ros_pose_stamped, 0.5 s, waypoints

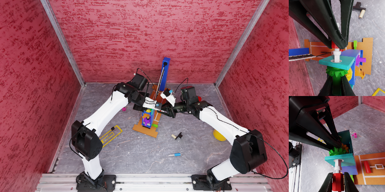R 325 -34 225, 17 87 -47, 89 -34 -30, 17. L 341 32 237, 24 -47 -85, -85 32 -42, 13. Camera -127 61 893, 64 -1 -77, 0 -100 1
right_pose: {position: {x: 0.3246, y: -0.0344, z: 0.2255}, orientation: {x: -0.747, y: -0.422, z: -0.333, w: 0.392}}
right_gripper: {position: 0.0168}
left_pose: {position: {x: 0.3410, y: 0.0317, z: 0.2372}, orientation: {x: 0.513, y: -0.813, z: 0.275, w: 0.026}}
left_gripper: {position: 0.0126}

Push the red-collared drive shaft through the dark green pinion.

right_pose: {position: {x: 0.3325, y: -0.0183, z: 0.2246}, orientation: {x: -0.745, y: -0.422, z: -0.335, w: 0.394}}
right_gripper: {position: 0.0000}
left_pose: {position: {x: 0.3413, y: 0.0318, z: 0.2372}, orientation: {x: 0.513, y: -0.813, z: 0.275, w: 0.025}}
left_gripper: {position: 0.0000}
